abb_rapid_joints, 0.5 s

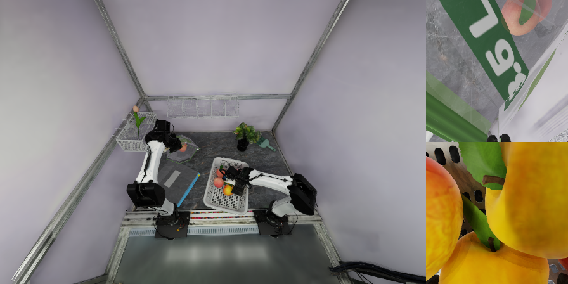R joints 53 87 52 -52 10 -16, 177 -118 55, 17 -5 -98, 91 -37 18, 90. L joints 1 90 96 -66 14 -109, 378 271 267, 48 -25 -84, 86 34 39, 1. Camera -115 66 884, 64 -2 -77, -2 -100 0
T_ROB_R: MoveAbsJ [52.8,86.9,52.1,-51.6,10.1,-15.9], vmax, fine, tool0;
T_ROB_R: g_MoveTo 90.3;
T_ROB_L: MoveAbsJ [1.3,89.9,96.5,-66.4,14.4,-109.1], vmax, fine, tool0;
T_ROB_L: g_MoveTo 1.2;

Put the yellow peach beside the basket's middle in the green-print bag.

T_ROB_R: MoveAbsJ [52.8,87.8,52.1,-50.7,9.6,-16.1], vmax, fine, tool0;
T_ROB_R: g_MoveTo 90.6;
T_ROB_L: g_MoveTo 0.0;
